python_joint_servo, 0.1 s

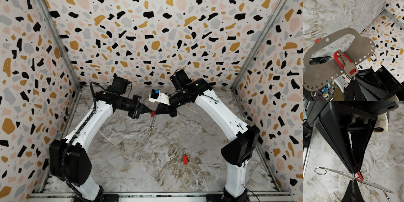R joints 32 115 122 -71 -37 -46, 332 29 257, -2 69 -72, 100 -2 -4, 2. L joints -18 94 88 -49 51 -85, 336 64 265, 11 -85 -51, 72 -28 63, 2. Camera -115 75 875, 64 -2 -77, -1 -100 2
right.servo_j([0.564, 2.007, 2.130, -1.232, -0.638, -0.803])
right.gripper.move(0.002)
left.servo_j([-0.314, 1.642, 1.536, -0.856, 0.889, -1.477])
left.gripper.move(0.002)

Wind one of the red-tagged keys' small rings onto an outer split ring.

right.gripper.move(0.000)
left.servo_j([-0.315, 1.629, 1.522, -0.855, 0.893, -1.480])
left.gripper.move(0.000)
